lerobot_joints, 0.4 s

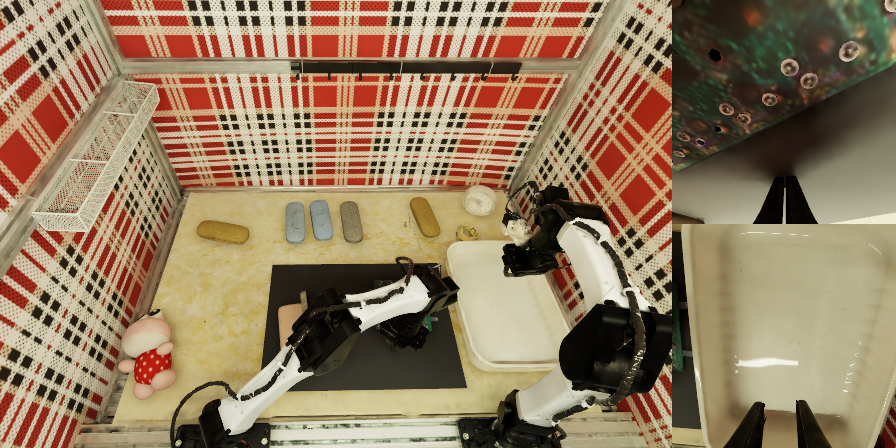R joints -12 92 86 -74 -2 -17, 314 -361 174, 16 2 -99, 9 -100 0, 20. L joints -62 145 127 -84 3 -24, 196 -87 18, -16 15 -97, -62 -79 -2, 4. Camera -128 80 895, 64 -3 -77, -2 -100 1
{"right_j1.pos": -12.5, "right_j2.pos": 92.4, "right_j3.pos": 85.5, "right_j4.pos": -74.4, "right_j5.pos": -2.5, "right_j6.pos": -17.5, "right_grip.pos": 21, "left_j1.pos": -61.9, "left_j2.pos": 145.1, "left_j3.pos": 127.5, "left_j4.pos": -84.4, "left_j5.pos": 3.3, "left_j6.pos": -24.0, "left_grip.pos": 4}

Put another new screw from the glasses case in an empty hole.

{"right_j1.pos": -12.5, "right_j2.pos": 92.4, "right_j3.pos": 85.5, "right_j4.pos": -74.4, "right_j5.pos": -2.5, "right_j6.pos": -17.5, "right_grip.pos": 22, "left_j1.pos": -62.1, "left_j2.pos": 144.6, "left_j3.pos": 127.7, "left_j4.pos": -84.0, "left_j5.pos": 3.6, "left_j6.pos": -25.1, "left_grip.pos": 19}
